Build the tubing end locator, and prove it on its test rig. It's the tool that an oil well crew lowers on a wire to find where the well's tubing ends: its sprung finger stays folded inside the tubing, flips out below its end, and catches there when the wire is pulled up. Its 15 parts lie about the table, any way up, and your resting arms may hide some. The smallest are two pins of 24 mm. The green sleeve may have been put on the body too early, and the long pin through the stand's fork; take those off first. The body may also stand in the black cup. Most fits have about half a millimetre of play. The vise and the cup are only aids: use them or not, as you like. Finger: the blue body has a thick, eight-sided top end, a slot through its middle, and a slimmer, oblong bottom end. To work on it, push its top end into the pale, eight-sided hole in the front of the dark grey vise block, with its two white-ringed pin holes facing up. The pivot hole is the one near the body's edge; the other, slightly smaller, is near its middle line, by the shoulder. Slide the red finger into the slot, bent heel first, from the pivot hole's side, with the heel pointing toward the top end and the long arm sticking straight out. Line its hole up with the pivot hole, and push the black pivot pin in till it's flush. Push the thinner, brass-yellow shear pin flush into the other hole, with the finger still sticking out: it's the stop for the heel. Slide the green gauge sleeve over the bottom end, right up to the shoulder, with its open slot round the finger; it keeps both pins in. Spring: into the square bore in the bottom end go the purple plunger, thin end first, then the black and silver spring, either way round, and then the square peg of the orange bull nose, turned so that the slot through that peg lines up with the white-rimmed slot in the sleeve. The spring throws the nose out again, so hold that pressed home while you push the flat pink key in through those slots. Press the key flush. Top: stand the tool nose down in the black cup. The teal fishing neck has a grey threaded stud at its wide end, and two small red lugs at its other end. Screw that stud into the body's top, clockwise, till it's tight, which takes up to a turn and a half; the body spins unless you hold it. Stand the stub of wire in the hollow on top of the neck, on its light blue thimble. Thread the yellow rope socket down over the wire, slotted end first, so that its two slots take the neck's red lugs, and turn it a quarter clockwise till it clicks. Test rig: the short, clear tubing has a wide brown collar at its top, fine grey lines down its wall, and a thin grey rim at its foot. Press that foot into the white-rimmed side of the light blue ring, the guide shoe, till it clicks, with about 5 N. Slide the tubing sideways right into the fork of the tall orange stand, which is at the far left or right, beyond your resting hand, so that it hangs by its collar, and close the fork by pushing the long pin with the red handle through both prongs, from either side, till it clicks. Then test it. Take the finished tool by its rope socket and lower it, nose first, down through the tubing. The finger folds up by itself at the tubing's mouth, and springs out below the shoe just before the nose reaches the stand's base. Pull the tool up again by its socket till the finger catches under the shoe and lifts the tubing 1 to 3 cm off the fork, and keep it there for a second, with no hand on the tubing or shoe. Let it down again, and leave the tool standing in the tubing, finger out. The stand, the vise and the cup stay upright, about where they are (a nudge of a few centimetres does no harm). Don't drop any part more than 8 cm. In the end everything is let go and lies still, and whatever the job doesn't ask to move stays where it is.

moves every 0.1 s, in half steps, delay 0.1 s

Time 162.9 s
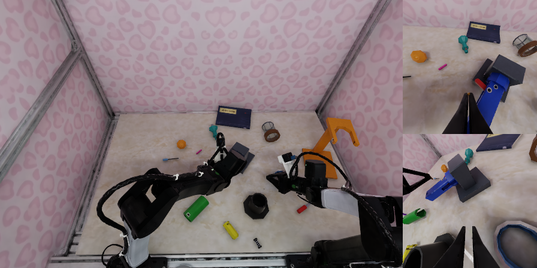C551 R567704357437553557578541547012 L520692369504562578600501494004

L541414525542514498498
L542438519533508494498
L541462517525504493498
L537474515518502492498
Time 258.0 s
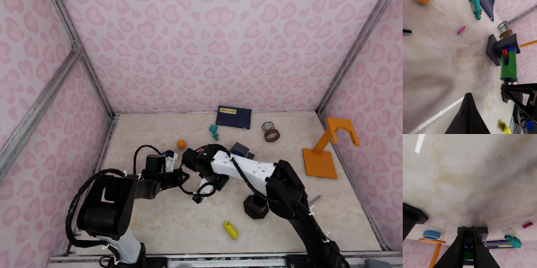C551 R519707353521595523425500566013 L483708358567562540573436477000

R502488501
R501494498
R500500496
R499500497
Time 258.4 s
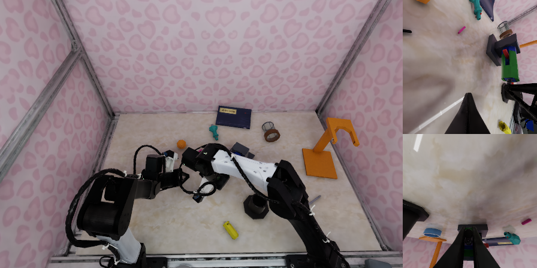C551 R520705354521595524425500566013 L483708358567562540573436477000

hold
R497500497
R497500497
R497500497
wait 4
R499500497497498503490
R500500500497496503490
R502500501496494505490
R502500501496492505490
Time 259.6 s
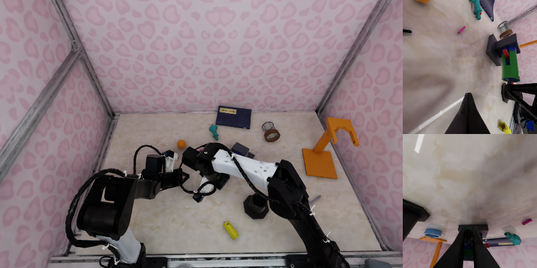C551 R520705353521595523425500566013 L483708358567562540573436477000

R504502502494490504490
R504504502494488504490
R504504502496488505490
R505504504497488503490
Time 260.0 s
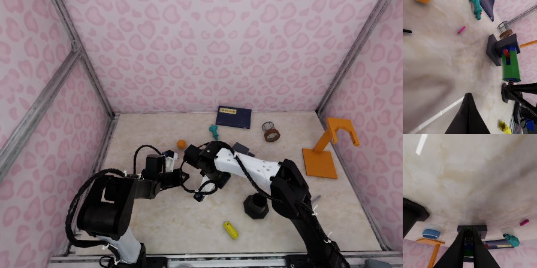C551 R520704353517596521424500564013 L483708358567562540573436477000

R507504505497488503490
R508504507497488503490
R508504507497488503490
R508504507497490503490
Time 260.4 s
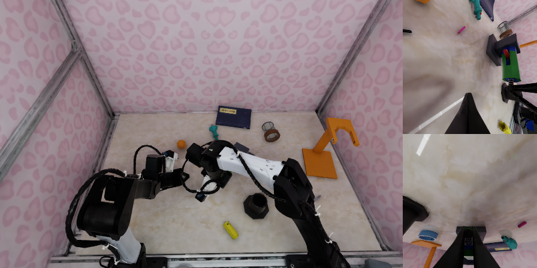C551 R520704353513597519421499561013 L483708358567562540573436477000

R509504510499490502490
R509504510499490502490
R510504513502492501490
R511506515
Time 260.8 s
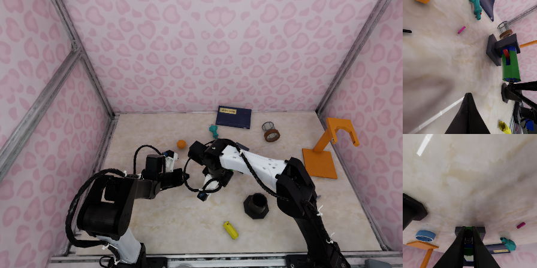C551 R520704354511598517419499558013 L483708358567562540573436477000

R510506517
R511506520
R510506519
R508506516
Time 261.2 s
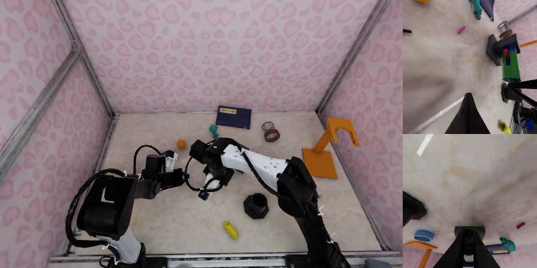C551 R521703354510598517418499557013 L483708358567562540573436477000

R507508514
R507506514
R507506514
R507506514
R507506514
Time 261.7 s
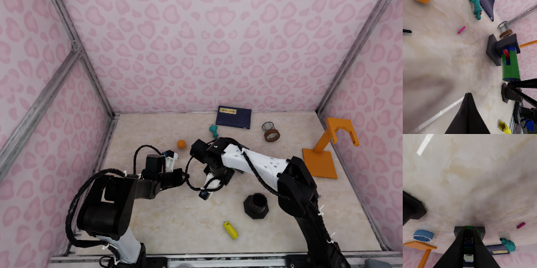C551 R521704355510598516418499557013 L483708358567562540573436477000

R506504511
R504502510
R502500505
R503500503
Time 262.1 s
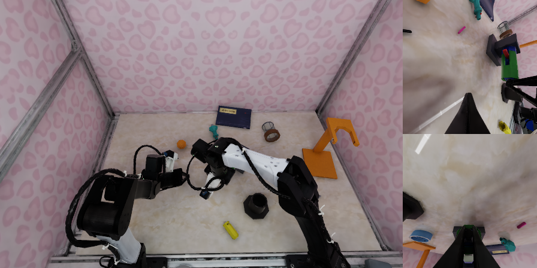C551 R522704356510598517417498556013 L483708358567562540573436477000

R503500503
R503500503
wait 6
R503500503
R504502506
R504504506
R506504507
R506504507
R504502506
R503504503
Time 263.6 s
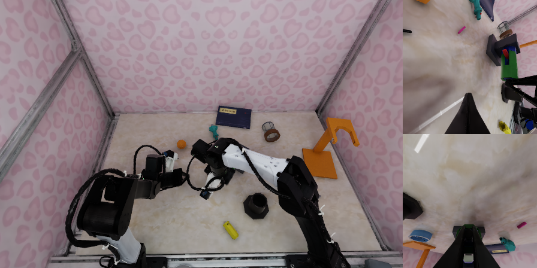C551 R522705356510598518417498556013 L483708358567562540573436477000

R505504504
R503504503
R503502503
R503502503
R503502503
R503502503
R503502503
R503502503
R503502503
R503502503
R503502503498502499514
R503502503498502499509
R503502503498500499507
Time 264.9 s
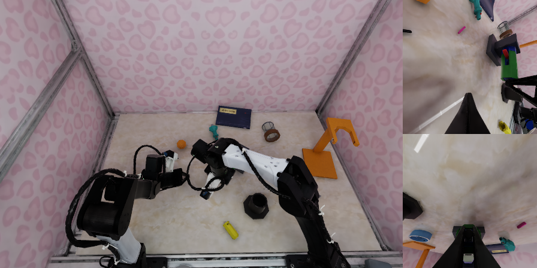C551 R522705356510598518417498556018 L483708358567562540573436477000

R504502502
R504502502
R504502502
R504502502
R504502502
R504502502
R504502502
R504502502
R504502502
R504502502
R504502502
R504502502
R504502502
R504502502
R504502502
R504502502
R503498497
R502494490
R495478481
R490464472
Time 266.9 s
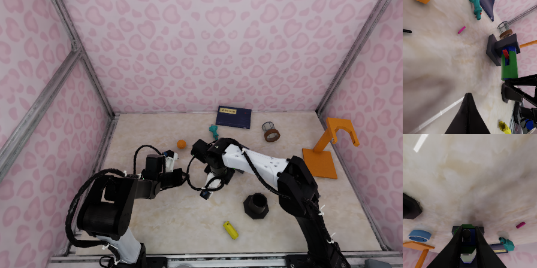C551 R522705356510598518417498556021 L483708358567562540573436477000

R482450465
R475444455
R474458453
R478478452492500503500
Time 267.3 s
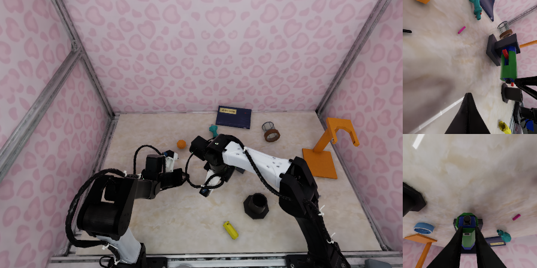C551 R522698358512597523418497556021 L483708358567562540573436477000

R477496445487500506500
R471500443484498508500
R467502443483498510500
R467502443483498510500
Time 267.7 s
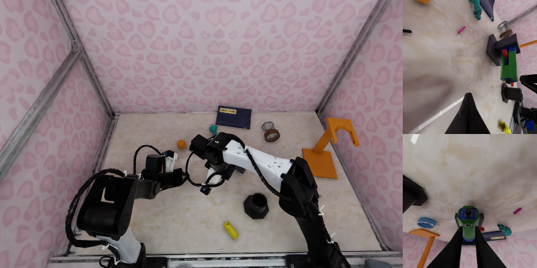C551 R524696358516596525418498558021 L483708358567562540573436477000

R467502448485498511500
R473502459485498511500
R483500474487500510500
R491500485491502507500
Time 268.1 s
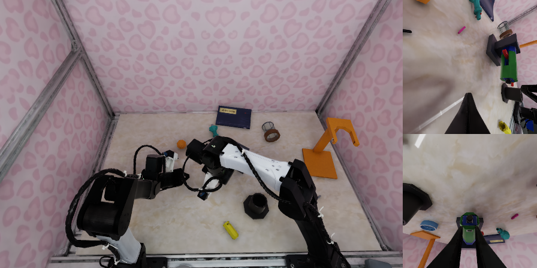C551 R521696353514597522417499556021 L483708358567562540573436477000

R494500493493500506500
R494500498
R497498501
R498498504
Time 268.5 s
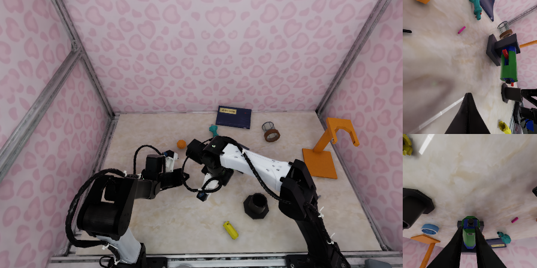C551 R520696351512598518418499557021 L483708358567562540573436477000

R500498506
R500498504
R498500504
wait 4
R525486508503508499500 L503498514503508510519
R550472514503516499500 L507496526506514517519
R575460517503522499500 L510494539507518525514
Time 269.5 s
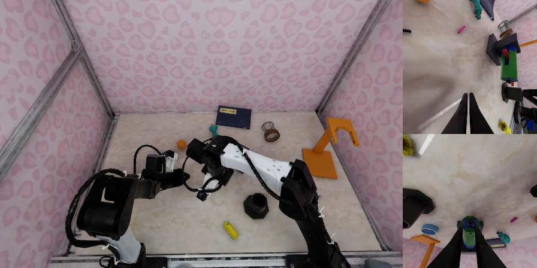C551 R520695352510598518418498557021 L483707358567563540574437476012

R565474509499518497500 L507502531504514521500
R572492503496520494500 L504518521499516523500
R580512500495524491500 L501526518498518527500
R593518499493528491500 L503522529501520530500
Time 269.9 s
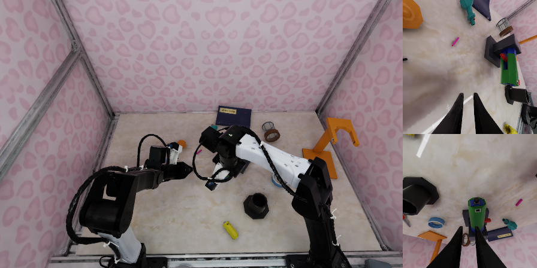C551 R530688355510598519424495565021 L485704365564567538577446466019

R570512503496522494500 L502516522501516524500
R565508509499524497500 L502518520501516524500
R569512511499524497500 L501522520499518528500
R583518508499528497500 L505520530501520530500
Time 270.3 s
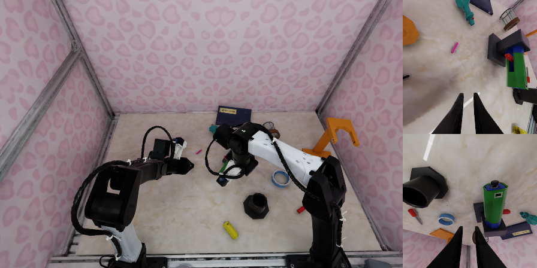C551 R542688357514598516432497573021 L486704370559572536579455458019

R564516507499522497500 L502516522501516524500
R565516509499522497500 L500516522500516526500
R566518512499524497500 L499520519499518528500
R582524510499526497500 L502518531501520530500
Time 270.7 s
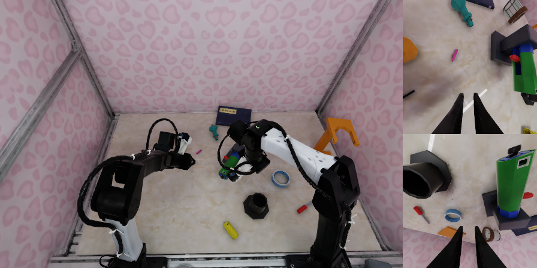C551 R554688358515598515441497581021 L487704375554577533580466451019

R564522507499522497500 L501518520498516525500
R563520508498522499500 L499518519498516525500
R565520511498522499500 L497520518499518530500
R581526509497526497500 L501520529500520532500
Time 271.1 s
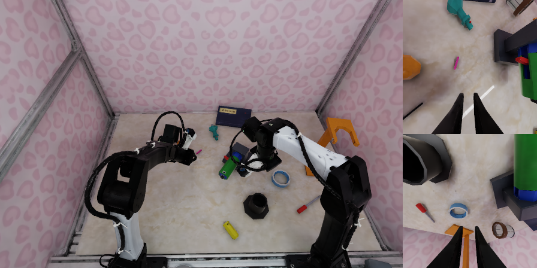C551 R566689361517598513451497587021 L488703380548582532579476443019

R565524505497520497500 L499518519498516525500
R562524506496518498500 L498520516498516525500
R564524507498520499500 L495522517497518529500
R574526509496522498500 L499520528501520530500
